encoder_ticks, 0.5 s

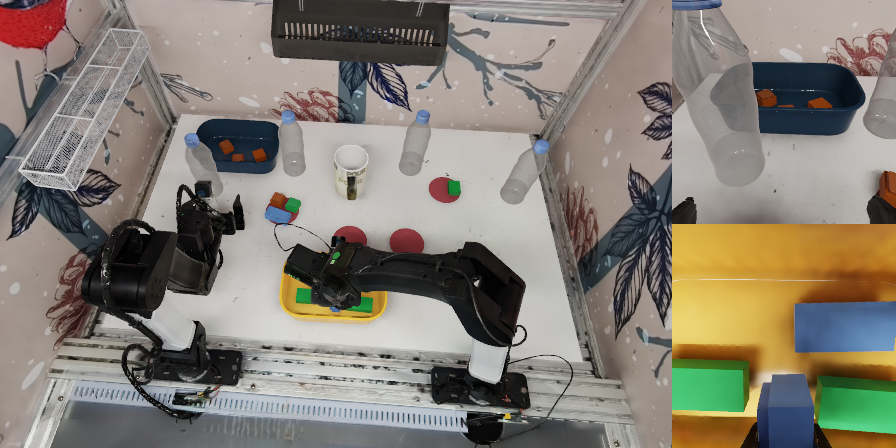R joints 69 104 72 -50 13 65, 168 13 65, 25 3 -97, 4 -100 -2, 23. L joints -1 89 13 65 -6 0, 372 315 116, 97 9 -22, 9 -100 -2, 91. Camera -192 -7 946, 53 3 -85, 7 -100 1
2831,3235,2868,1481,2192,2792,23,2035,3065,2197,2787,1978,2052,91

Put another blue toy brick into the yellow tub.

2831,3262,2840,1521,2211,2808,0,2035,3065,2197,2787,1978,2052,91
